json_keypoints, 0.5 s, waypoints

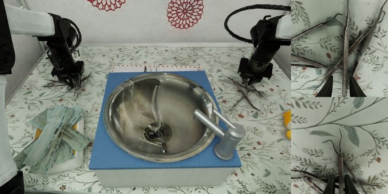R 464 -360 23, 22 -11 -97, -39 -92 1, 16. L 441 308 24, 7 1 -100, 8 -100 0, 26. Camera -71 13 486, 70 3 -72, 3 -100 -2
{"right": {"points": [437.2, -346.9, 139.1, 470.9, -343.5, 22.6, 456.8, -376.6, 23.1]}, "left": {"points": [433.0, 307.1, 143.8, 442.9, 285.1, 24.0, 439.1, 330.7, 24.1]}}

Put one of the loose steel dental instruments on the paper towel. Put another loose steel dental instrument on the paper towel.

{"right": {"points": [438.1, -347.0, 142.0, 468.7, -351.2, 25.6, 460.9, -369.6, 25.9]}, "left": {"points": [433.1, 306.6, 146.3, 441.9, 297.5, 26.6, 440.2, 317.4, 26.6]}}
